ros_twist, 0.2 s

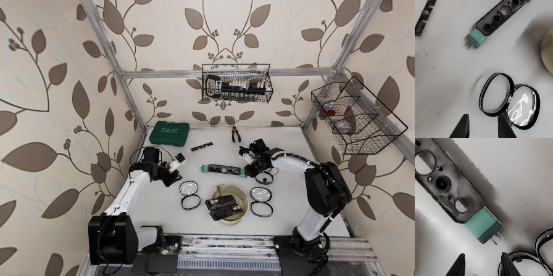R 336 -135 67, 24 26 -94, 63 -77 -5, 34. L 271 226 149, 36 -48 -80, -80 -60 1, 28. Camera -145 48 887, 66 4 -75, 1 -100 -4

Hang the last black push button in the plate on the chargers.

right_twist: {linear: {x: -0.025, y: -0.105, z: -0.018}, angular: {x: -0.03, y: 0.10, z: -0.70}}
right_gripper: {position: 0.035}
left_twist: {linear: {x: 0.000, y: 0.000, z: 0.000}, angular: {x: 0.00, y: 0.00, z: 0.00}}
left_gripper: {position: 0.028}
